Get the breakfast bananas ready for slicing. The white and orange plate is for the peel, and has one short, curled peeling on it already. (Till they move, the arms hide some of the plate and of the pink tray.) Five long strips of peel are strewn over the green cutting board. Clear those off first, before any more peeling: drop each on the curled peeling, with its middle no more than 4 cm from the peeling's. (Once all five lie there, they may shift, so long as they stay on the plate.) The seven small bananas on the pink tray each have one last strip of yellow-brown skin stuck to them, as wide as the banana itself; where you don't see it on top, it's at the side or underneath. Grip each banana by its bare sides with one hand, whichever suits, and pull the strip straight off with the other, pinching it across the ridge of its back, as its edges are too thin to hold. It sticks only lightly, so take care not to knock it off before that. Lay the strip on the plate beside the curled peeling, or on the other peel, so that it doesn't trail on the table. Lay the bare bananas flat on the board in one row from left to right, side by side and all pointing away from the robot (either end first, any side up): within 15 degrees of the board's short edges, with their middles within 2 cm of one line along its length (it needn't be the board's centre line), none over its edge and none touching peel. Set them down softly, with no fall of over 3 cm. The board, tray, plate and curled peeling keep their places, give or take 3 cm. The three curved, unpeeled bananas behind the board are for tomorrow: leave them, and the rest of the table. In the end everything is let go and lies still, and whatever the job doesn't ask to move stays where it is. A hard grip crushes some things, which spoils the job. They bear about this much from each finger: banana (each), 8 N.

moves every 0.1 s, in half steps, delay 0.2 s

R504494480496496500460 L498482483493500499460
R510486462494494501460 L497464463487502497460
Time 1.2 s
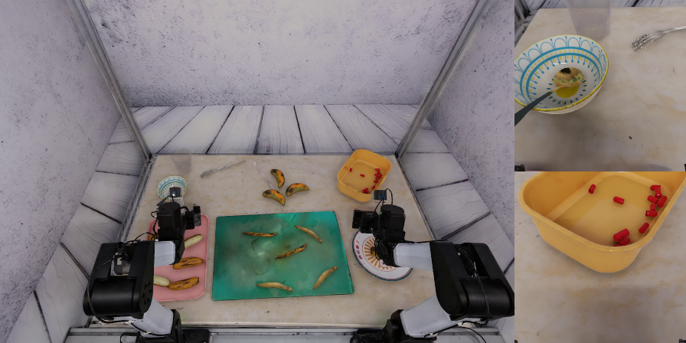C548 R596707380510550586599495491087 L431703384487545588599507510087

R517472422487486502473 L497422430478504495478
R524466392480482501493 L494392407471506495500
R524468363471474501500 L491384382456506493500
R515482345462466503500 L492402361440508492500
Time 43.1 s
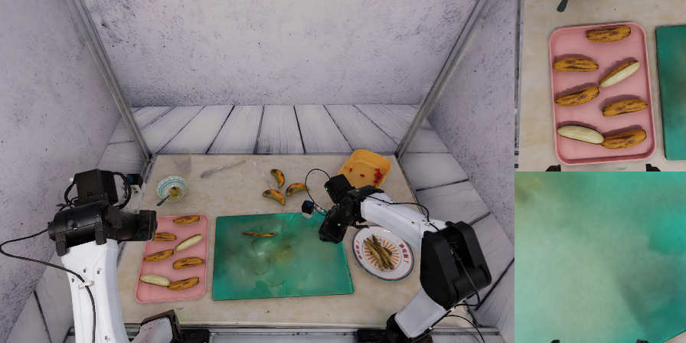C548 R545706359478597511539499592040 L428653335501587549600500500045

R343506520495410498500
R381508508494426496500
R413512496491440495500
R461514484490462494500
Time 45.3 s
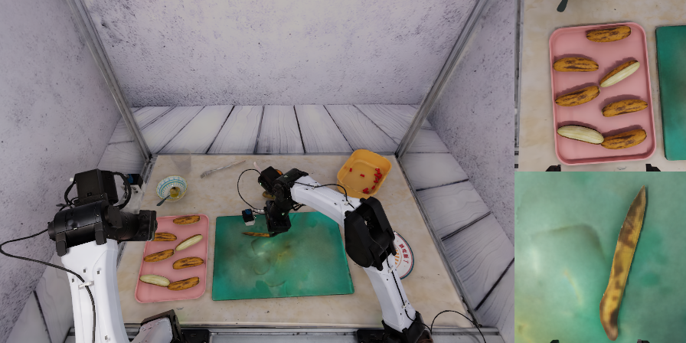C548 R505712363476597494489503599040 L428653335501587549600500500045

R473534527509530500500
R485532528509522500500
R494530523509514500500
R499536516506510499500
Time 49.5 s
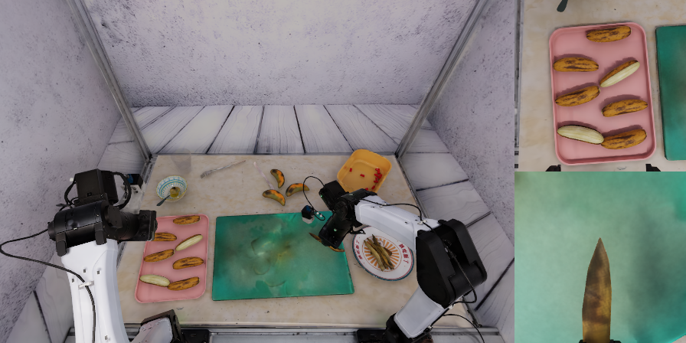C548 R560710351487599508569503573009 L428653335501587549600500500045

R652478509521558505500
R656478508520556504500
R638500508519548502500
R620518508519538502500
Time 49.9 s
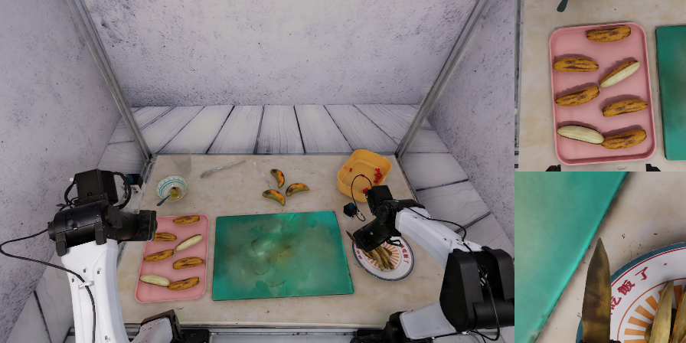C548 R588709348491598515591502542009 L428653335501587549600500500045

R571538516518518500500
R534544532521504498500
R511528544522494500500
R505510547522494500500
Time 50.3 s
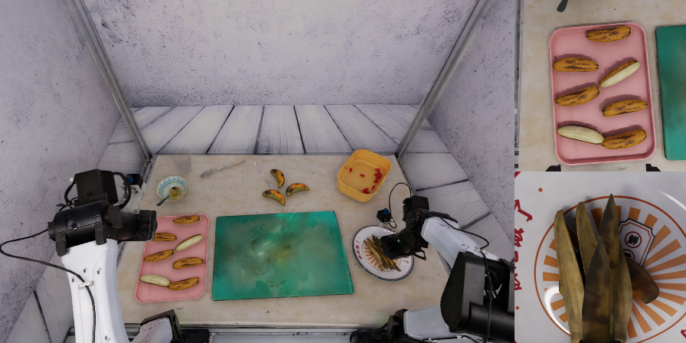C548 R603715343494599514597503522009 L428653335501587549600500500045

R506490548524494499500
R503486546522494500500
R502488539520494499500
R500488536518494500500
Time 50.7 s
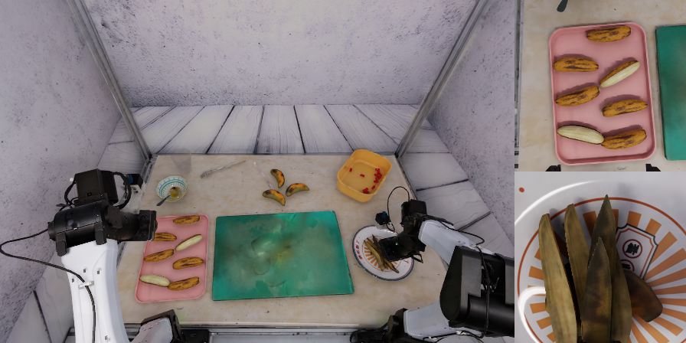C548 R603718344495599516597502523009 L428653335501587549600500500045

R501488533516496501500
R501490524513498500500
R500492518509498500500
R501494511
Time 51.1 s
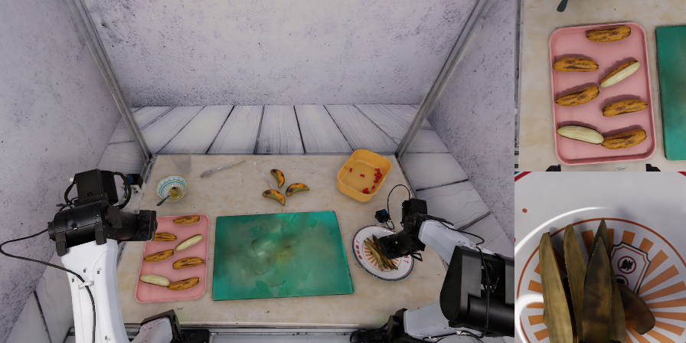C548 R603717347494598521597501525009 L428653335501587549600500500045

R500496504
R501496502
hold
hold
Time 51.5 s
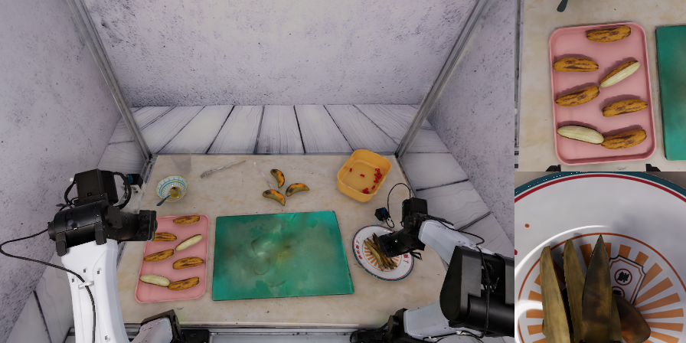C548 R603717348494597524597500526009 L428653335501587549600500500045

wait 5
R501498497500500500513 L496520504496514504507
R502498499500500500513 L494538510490526507507
R501472497500500500508 L485578519480554514500
R501448493 L481604529476576519500
R509408464518500505500 L478626536471596523500
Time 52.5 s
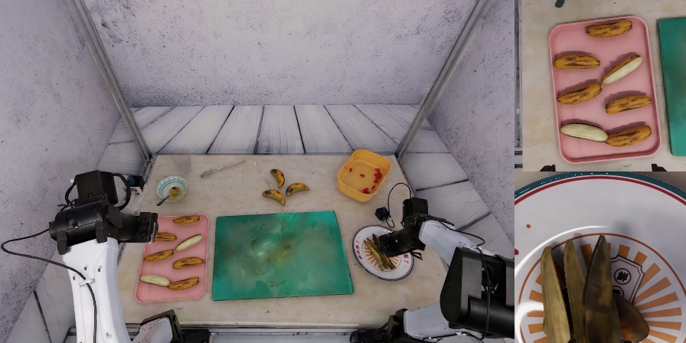C548 R603716348494597523597500526021 L427658335502589545600502491051

R516386429534500510500 L476632541472608525500
R518390388551500517500 L474632542473616527500
R507412365555492522500 L469632540474618529500
R487450384546484524519 L467628537475614530500
